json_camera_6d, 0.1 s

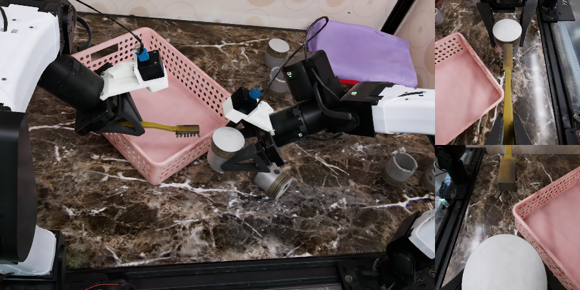R 14 10 744, -90 37 24, -15 -77 61, 55. L -126 -30 661, 57 45 69, 14 77 -62, 10. Camera 703, 19 -63 -76
{"right": {"position": [0.014, 0.010, 0.744], "rotation": [-0.414, -0.516, -0.750, -0.149, -0.774, 0.615], "gripper": 0.055}, "left": {"position": [-0.126, -0.030, 0.661], "rotation": [0.810, -0.448, -0.378, 0.139, 0.773, -0.619], "gripper": 0.010}}

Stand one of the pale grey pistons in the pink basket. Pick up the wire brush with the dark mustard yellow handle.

{"right": {"position": [0.011, 0.001, 0.753], "rotation": [-0.418, -0.526, -0.741, -0.125, -0.774, 0.621], "gripper": 0.014}, "left": {"position": [-0.128, -0.030, 0.662], "rotation": [0.812, -0.450, -0.373, 0.146, 0.774, -0.616], "gripper": 0.000}}
